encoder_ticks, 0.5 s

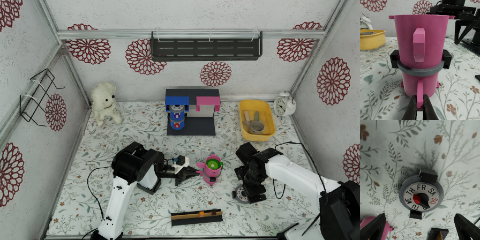R joints 24 83 50 -60 -2 101, 205 -205 66, 1 1 -100, -97 -23 -1, 94. L joints -27 138 44 82 64 7, 292 -14 37, -4 -100 -7, -100 4 2, 7. Camera -124 62 897, 64 -1 -77, -2 -100 0
2320,2994,2615,1367,2028,3202,94,1739,3615,2554,2984,2782,2130,7

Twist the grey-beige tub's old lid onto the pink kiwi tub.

2322,3005,2609,1379,2031,3192,95,1739,3615,2554,2984,2782,2130,0
